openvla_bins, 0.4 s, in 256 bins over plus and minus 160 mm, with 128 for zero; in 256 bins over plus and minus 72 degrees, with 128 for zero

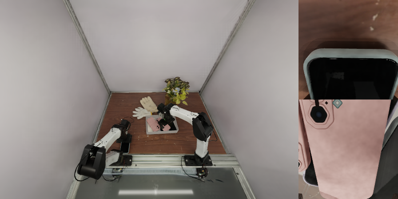R 152 231 887, 3 67 74, 82 -44 36, 91. L -205 362 843, 0 66 75, 100 0 0, 74. Camera 893, -1 -65 -76

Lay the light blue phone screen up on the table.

129 135 135 128 128 128 242 128 128 128 128 128 128 152
